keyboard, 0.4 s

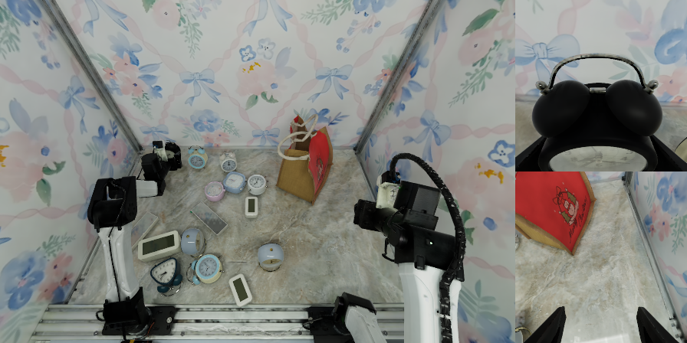R 315 524 283, 12 73 67, 98 2 -20, 65. L -413 721 685, -3 22 97, 100 -2 4, 84. Camera 796, 0 78 63, 100 0 0

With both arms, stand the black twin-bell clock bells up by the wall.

L> d1 f9 s1 k1 x23
